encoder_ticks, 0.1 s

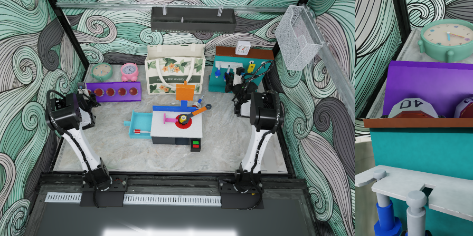R joints -5 122 55 67 -27 1, 536 -279 162, 93 37 2, 37 -93 -1, 15. L joints 23 118 42 60 7 10, 460 479 71, 92 27 -29, 24 -96 -13, 44. Camera -194 -12 931, 51 0 -86, 1 -100 1
1992,3435,2673,2814,1741,2059,15,2308,3392,2523,2727,2123,2159,44

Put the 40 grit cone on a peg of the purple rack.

2007,3433,2671,2814,1801,2058,0,2308,3392,2523,2727,2123,2159,0
